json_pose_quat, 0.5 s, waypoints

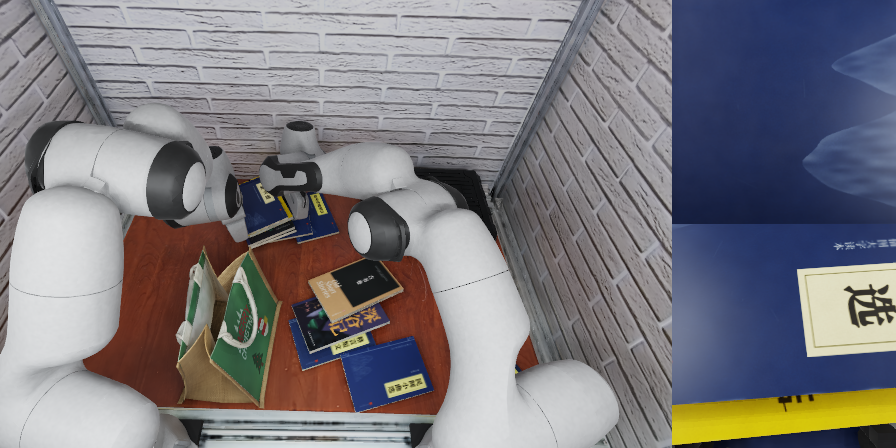R 654 88 29, -8 16 -98, 92 40 -2, 78. L 586 240 19, 5 -5 -100, -90 -43 -2, 78. Camera -115 -40 891, 63 -1 -78, 1 -100 3
{"right": {"position": [0.654, 0.088, 0.029], "rotation": [0.078, -0.546, -0.833, -0.042], "gripper": 0.078}, "left": {"position": [0.586, 0.240, 0.019], "rotation": [0.009, 0.845, -0.533, 0.034], "gripper": 0.078}}

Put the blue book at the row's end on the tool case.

{"right": {"position": [0.655, 0.085, 0.052], "rotation": [0.079, -0.548, -0.832, -0.042]}, "left": {"position": [0.590, 0.233, 0.021], "rotation": [0.010, 0.837, -0.546, 0.033]}}
